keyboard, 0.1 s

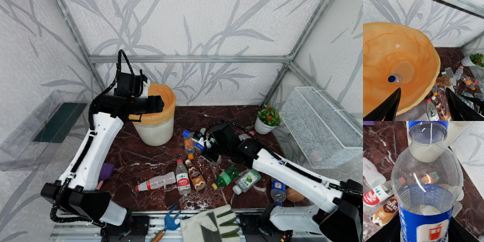R 105 601 341, -44 74 50, 48 -28 83, 60. L -121 443 459, 30 66 69, 95 -28 -15, 80. Camera 795, 0 77 64, 100 0 0

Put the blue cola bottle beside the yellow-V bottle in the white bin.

R> a2 r11 w6 i4 q1 x41 L> d4 r5 s6 i1 l2
